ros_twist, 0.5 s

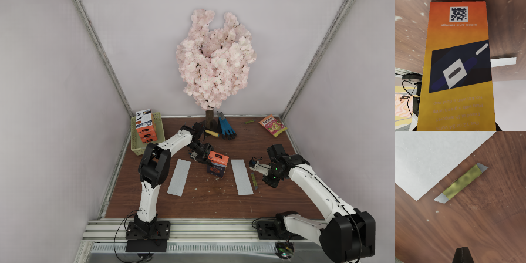R 208 -275 110, 16 0 -99, 81 -57 14, 1. L 312 -10 113, -29 -68 -67, 92 -40 0, 50. Camera -120 59 887, 64 2 -77, 0 -100 -2

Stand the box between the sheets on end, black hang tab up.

right_twist: {linear: {x: 0.000, y: -0.001, z: 0.000}, angular: {x: 0.00, y: 0.00, z: 0.00}}
right_gripper: {position: 0.002}
left_twist: {linear: {x: 0.001, y: -0.001, z: 0.000}, angular: {x: 0.00, y: 0.00, z: -0.01}}
left_gripper: {position: 0.048}
